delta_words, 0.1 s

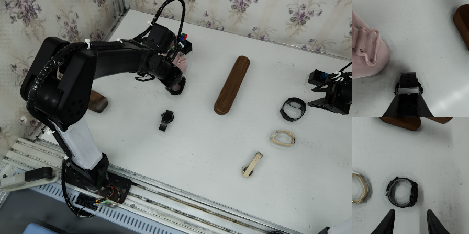R 409 597 411, -41 81 42, 34 -29 90, 44. L -3 646 526, 42 84 35, 66 -1 -75, 22. Camera 714, -1 87 50, 100 1 0

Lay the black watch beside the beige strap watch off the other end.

R tipaway 0 open 1 L right 2 up 1 away 6 tipaway 2 tipright 1 close 4
